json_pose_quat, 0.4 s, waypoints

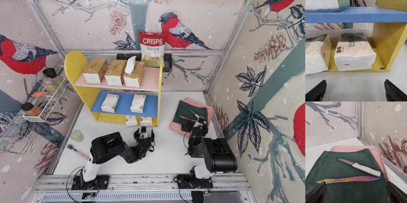R 343 -375 114, 89 -40 -21, -42 -91 -4, 94. L 313 -6 59, 97 -10 -22, -10 -99 -2, 93. Camera -112 -53 899, 64 -1 -77, -1 -100 0
{"right": {"position": [0.343, -0.375, 0.114], "rotation": [0.117, 0.756, -0.180, 0.618], "gripper": 0.094}, "left": {"position": [0.313, -0.006, 0.059], "rotation": [0.024, 0.779, -0.047, 0.625], "gripper": 0.093}}

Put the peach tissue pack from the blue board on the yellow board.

{"done": true}
